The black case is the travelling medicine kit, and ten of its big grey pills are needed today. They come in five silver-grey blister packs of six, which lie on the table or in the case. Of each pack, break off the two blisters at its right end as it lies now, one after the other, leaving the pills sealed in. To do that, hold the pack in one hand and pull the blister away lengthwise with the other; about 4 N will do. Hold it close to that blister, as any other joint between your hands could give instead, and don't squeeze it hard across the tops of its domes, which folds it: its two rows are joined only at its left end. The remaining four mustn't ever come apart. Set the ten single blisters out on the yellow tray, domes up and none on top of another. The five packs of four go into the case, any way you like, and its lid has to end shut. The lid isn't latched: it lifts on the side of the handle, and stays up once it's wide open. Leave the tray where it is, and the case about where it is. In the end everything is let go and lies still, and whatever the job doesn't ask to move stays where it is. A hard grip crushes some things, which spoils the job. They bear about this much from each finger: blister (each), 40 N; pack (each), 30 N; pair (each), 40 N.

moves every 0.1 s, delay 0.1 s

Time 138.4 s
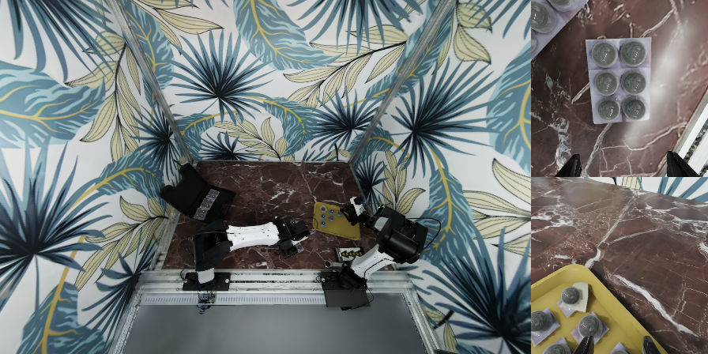C551 R607709363448542574582502557034 L529707310523597508542497409062

L506507507503498500500
L504504505
L503501503
L502499501
hold
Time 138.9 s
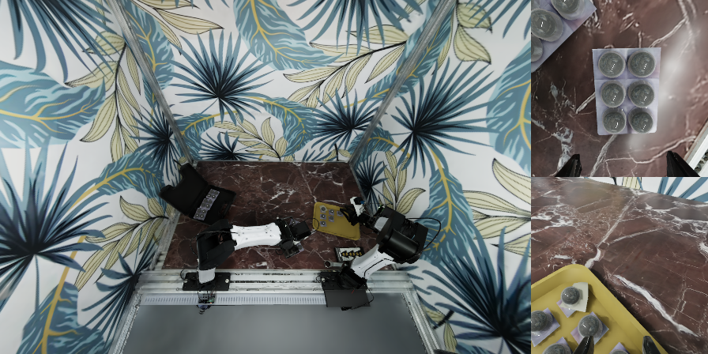C551 R607709363448542574582502557034 L531709312523597511543500410062

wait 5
L501502500
L504504501
L506505501
L507505502
L506503501
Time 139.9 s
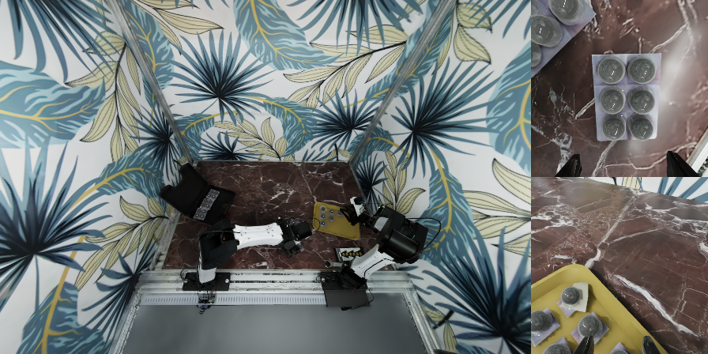C551 R607709363448542574582502557034 L532711312522597511543500410062

L507502501
L508502502
L509503502
L510504502
L507503501
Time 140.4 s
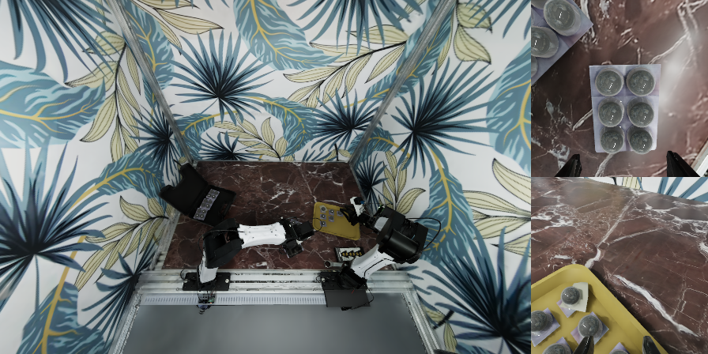C551 R607709363448542574582502557034 L535712313522597511543500410062

L507503501
L507503502
L509504502
L509505502
L506506501
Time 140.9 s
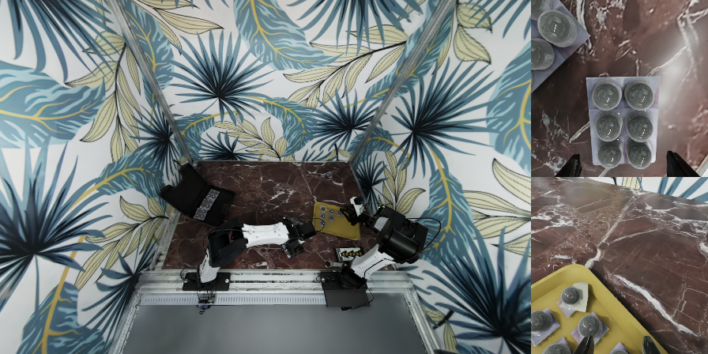C551 R607709363448542574582502557034 L537714314522597510543500410062

L504507501
L503507501
L502508500
L501510500
L500510500
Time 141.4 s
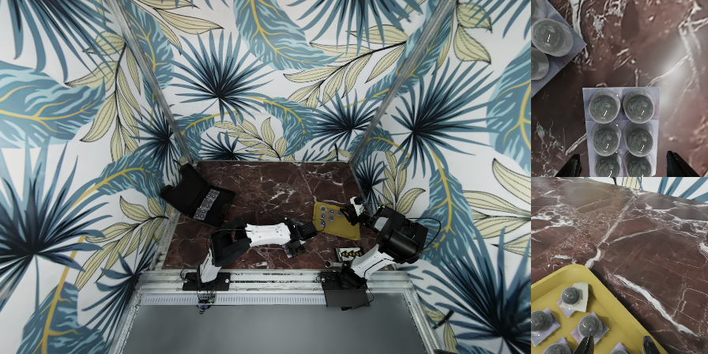C551 R607709363448542574582502557034 L539715314523597511543500410062

L498512499
L496514498
L495514498
L494515498
L494516498
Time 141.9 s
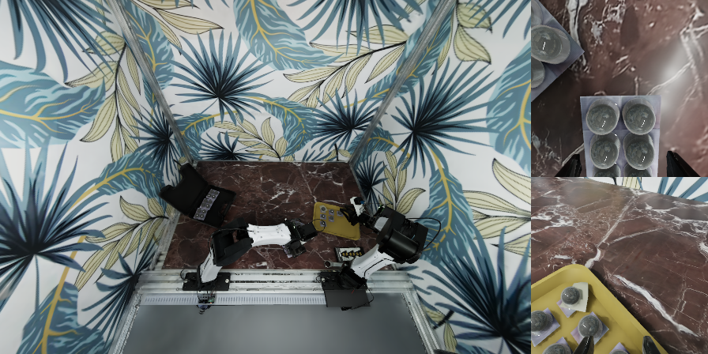C551 R607709363448542574582502557034 L540717314524596511543500410062

L494515498
L494513498
L494510498
L494508498
L493508498
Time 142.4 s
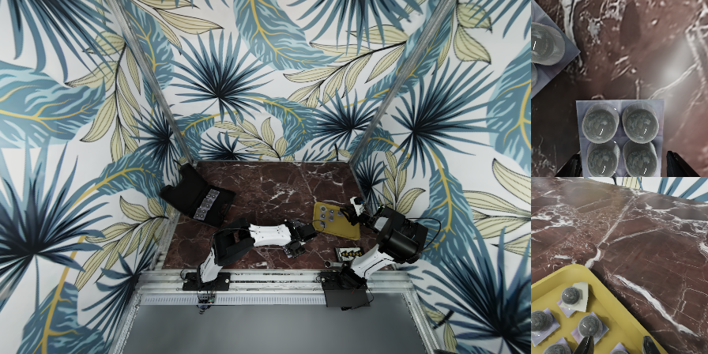C551 R607709363448542574582502557034 L540720314524597511543500410062

L494506498
L497503499
hold
hold
L499501500500499500495
L499501500500499500495
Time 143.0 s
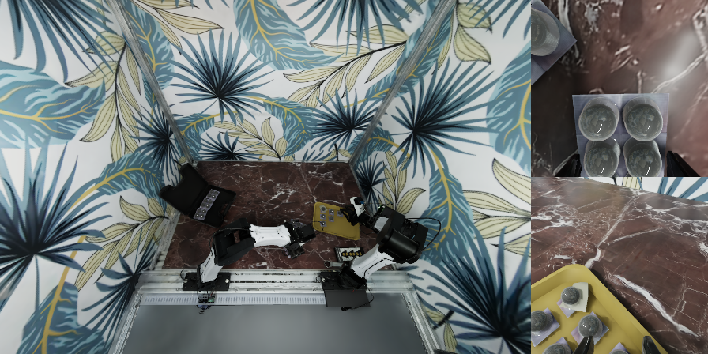C551 R607709363448542574582502557034 L539721314523597511543500410060

L499501500500499500494
L500499500500500500494
L500499500500500500494
L500499500500500500494
L500499500500500500494
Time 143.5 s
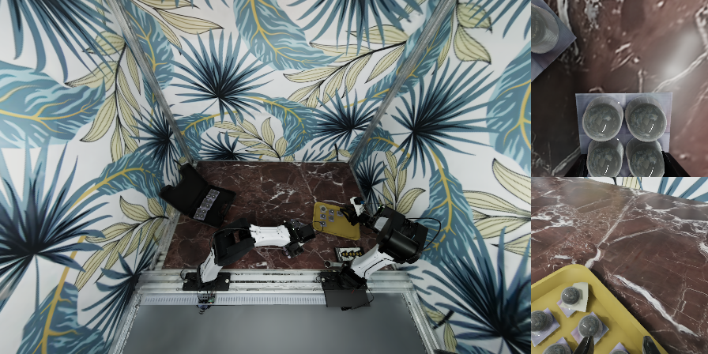C551 R607709363448542574582502557034 L538721314523597511543500410050

L500499500500500500494
L500499500500500500495
L500499500500500500495
L500499500500500500507
hold
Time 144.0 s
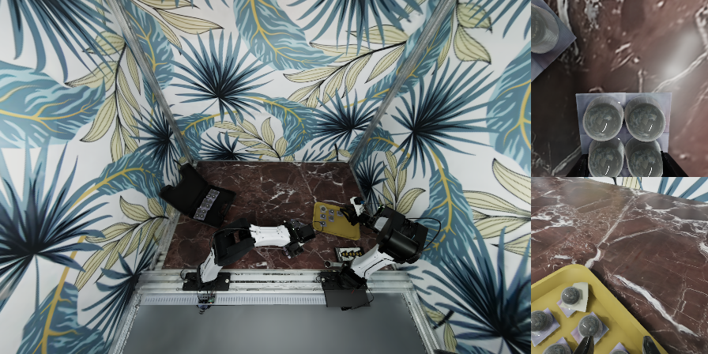C551 R607709363448542574582502557034 L538721314523597511543500410050

L499489503
L498479505
L492472516
L488466526501502499500
L491467526501502497500
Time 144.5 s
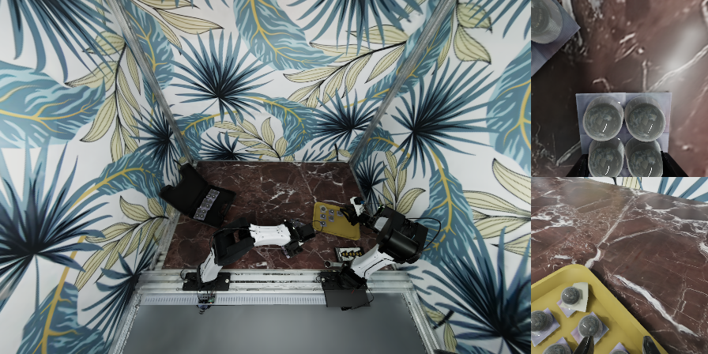C551 R607709363448542574582502557034 L535720316518598510544501410050

R485499498501497501500 L491467528502504496500
R470499496502495502500 L492468528501505495500
R457498494503493503500 L490469531501506495500
R465495495504494502500 L493471526501505495500
R468489499506494501500 L492472527502505495500
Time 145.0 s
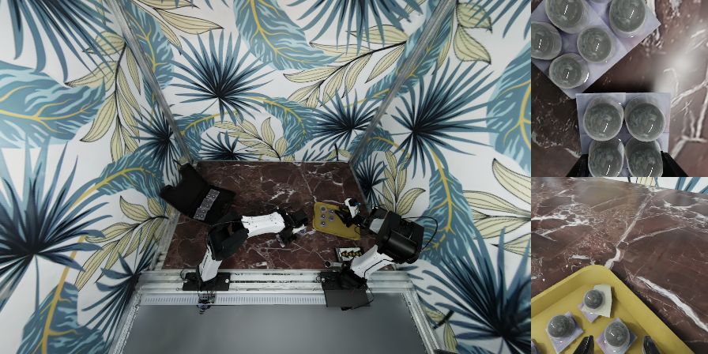C551 R596711360442542570579507562034 L528715328518598509545501411050

R467489500507494501500 L491473527502506495500
R457490497507493502500 L489472531501507494500
R467491498506495501500 L492473527502506494500
R470489500507495501500 L492474529502506494500
R468488502508495501500 L491477528502507495500
